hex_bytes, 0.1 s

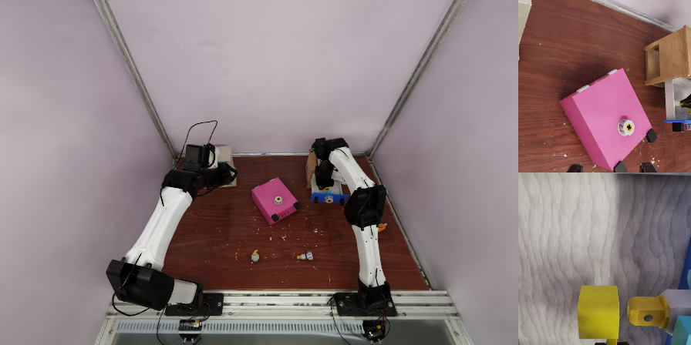R 271 764 551, 6 100 -2, -8 -2 -100, 4. L -114 584 480, 46 65 61, 83 -55 -4, 35. Camera 873, -1 77 64, 100 2 0

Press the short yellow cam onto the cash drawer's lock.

7FA7EC80F81B7F6802FFF800800800800800800A09
